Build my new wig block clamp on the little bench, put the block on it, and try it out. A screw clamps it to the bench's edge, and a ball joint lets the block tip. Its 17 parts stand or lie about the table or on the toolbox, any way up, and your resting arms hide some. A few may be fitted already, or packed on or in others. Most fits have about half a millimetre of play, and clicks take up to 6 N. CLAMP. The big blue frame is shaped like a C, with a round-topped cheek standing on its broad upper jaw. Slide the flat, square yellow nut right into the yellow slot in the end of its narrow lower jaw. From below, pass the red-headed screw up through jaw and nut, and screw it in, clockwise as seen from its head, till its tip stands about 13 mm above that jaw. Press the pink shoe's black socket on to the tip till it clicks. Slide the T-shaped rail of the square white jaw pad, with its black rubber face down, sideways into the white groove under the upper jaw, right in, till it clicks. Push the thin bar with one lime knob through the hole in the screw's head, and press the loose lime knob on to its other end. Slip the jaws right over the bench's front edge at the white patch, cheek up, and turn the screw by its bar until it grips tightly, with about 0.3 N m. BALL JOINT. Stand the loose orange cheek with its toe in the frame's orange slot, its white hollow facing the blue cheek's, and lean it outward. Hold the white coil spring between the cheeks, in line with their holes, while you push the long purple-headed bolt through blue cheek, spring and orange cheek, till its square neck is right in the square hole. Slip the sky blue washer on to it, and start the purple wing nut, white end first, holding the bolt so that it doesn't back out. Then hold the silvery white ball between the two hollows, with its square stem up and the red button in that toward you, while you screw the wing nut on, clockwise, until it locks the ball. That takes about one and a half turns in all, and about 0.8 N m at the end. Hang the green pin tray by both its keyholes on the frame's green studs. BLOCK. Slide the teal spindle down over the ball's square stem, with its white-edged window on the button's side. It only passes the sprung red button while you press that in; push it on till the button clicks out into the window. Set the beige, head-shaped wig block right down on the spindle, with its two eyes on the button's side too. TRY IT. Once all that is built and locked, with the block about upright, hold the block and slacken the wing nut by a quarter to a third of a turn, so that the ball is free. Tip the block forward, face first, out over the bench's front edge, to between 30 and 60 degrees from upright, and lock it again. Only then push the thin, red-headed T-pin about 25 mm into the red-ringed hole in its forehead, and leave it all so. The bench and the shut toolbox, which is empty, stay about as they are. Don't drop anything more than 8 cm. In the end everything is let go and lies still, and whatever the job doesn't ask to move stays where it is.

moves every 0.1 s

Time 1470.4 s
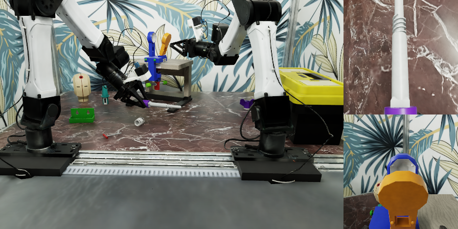C519 R501524533409490541541500591058 L480571476574566489464526410026

L505451534518500480490
L502447535520501480490
L500444535521501480490
L499447532520501481490
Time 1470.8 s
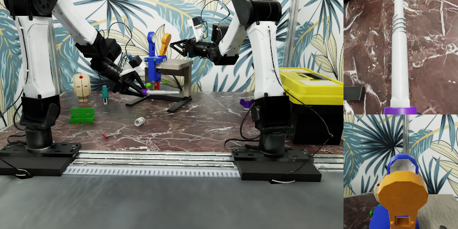C519 R501524533409490541541500591058 L478562486583556501473542414026

L496444533522501482490
L495442532524502482490
L494444530523502483490
L493444533524503484490
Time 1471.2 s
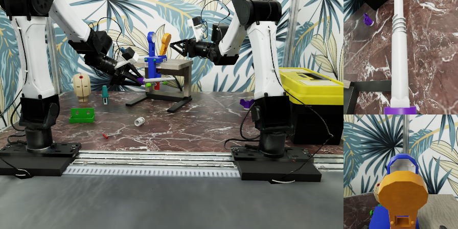C519 R501524533409490541541500591058 L475554493588547510480555419026

L492444535525503484490
L492446535525503485490
L490452538524503487490
L490458540523503488490
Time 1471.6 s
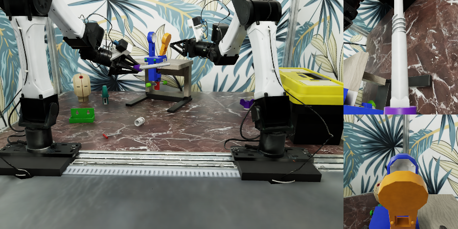C519 R501524533409490541541500591058 L470543504592534520488571431026

L488461544523503489490
L484465544523502489490
L482465544523503490490
L480464543524503491490
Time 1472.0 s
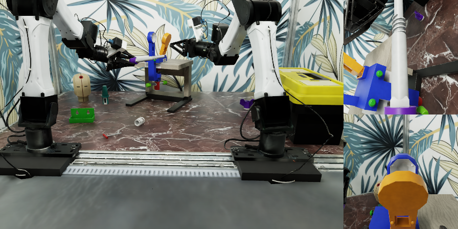C519 R501524533409490541541500591058 L465538517593524526496581441026

L487468530520503493490
L484470527521504494490
L481472528521504494490
L474473536523503494490
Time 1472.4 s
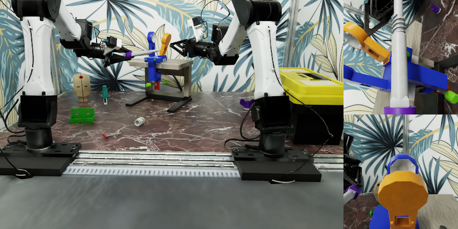C519 R501524533409490541541500591058 L461534525594517528499587451026

L478477528519502496490
L477478525520503497490
L475476524521503498490
L468477530524503498490
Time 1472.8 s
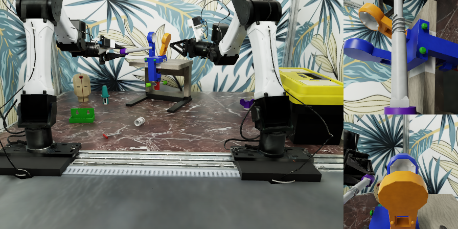C519 R501524533409490541541500591058 L454532534595510531502593463026

L473482522519502499490
L472486521520502500490
L471486520521502501490
L466486524523502501490
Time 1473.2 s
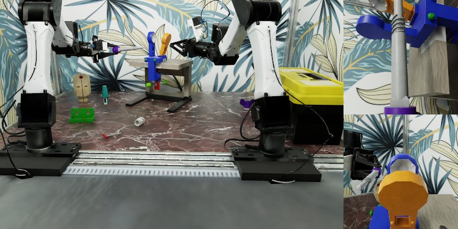C519 R501524533409490541541500591058 L445531541594505533503597476026

L464490526523500502490
L466492527523499503490
L486492523517500502490
L504491520512500502490
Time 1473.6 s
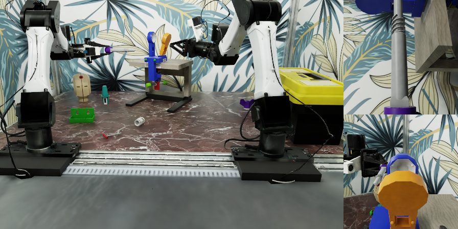C519 R501524533409490541541500591058 L435532549594500535502600492026

L517491516508500501490
L524491516506499501490
L527493515505499500490
L525495516504499500490
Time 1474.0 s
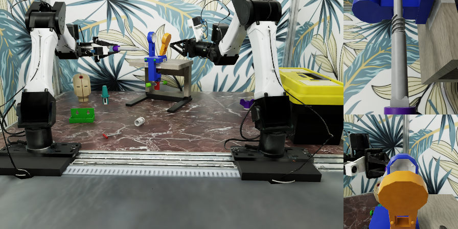C519 R501524533409490541541500591058 L444530551595500531502600496026

R492499488 L513496514504498500490
R484497476501501501500 L502495513504497500490
R479496465 L496494510503496500490
R475488459504501501500 L494494510504496500490
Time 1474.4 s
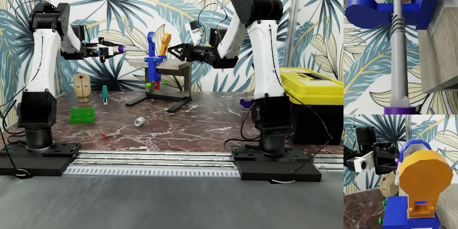C519 R497528526409493541541505591058 L449531552595500530502600496026

R477486459504501500500 L494494510504497500490
R480490463502502500500 L494494509504497500490
R477493473498501497488 L494495508503497500490
R472496481494499495488 L495496505
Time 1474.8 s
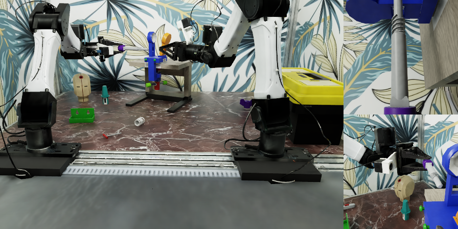C519 R491526514408493540540504592053 L448530554595499532502600498026

R467493490491497493493 L496498503
R463488496489496491500 L498499502
R463481497489495491500
R467482494489496490500
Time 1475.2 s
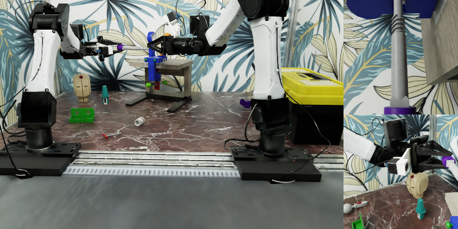C519 R478523512406505534534511593047 L447529555594499533502600499026

R474488491490496490500
R484494493492498492500
R488494492494498494500
R489492491495498495500
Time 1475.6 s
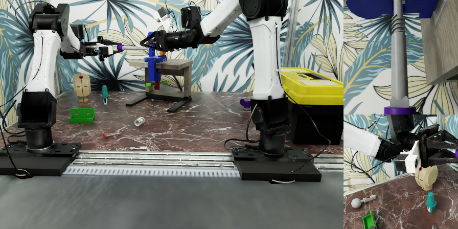C519 R473522511406514531533517593047 L447529555594499533502600499026

R488487490497497496500
R488483489499497497500
R490484490500497497500
R490485491500498498500
